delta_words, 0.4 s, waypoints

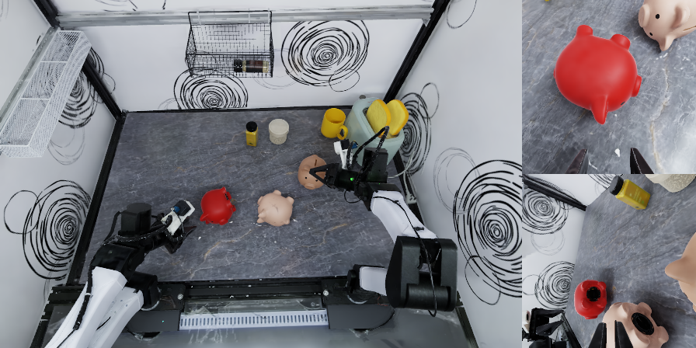R 160 733 437, -80 38 46, 51 84 20, 9. L -220 793 290, 54 65 53, 67 4 -74, 33. Camera 915, 0 86 51, 100 0 0

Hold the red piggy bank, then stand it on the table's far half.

R left 4 up 8 away 2 ccw 1 tipleft 1 open 1 L right 1 up 1 away 1 tipaway 0 close 1
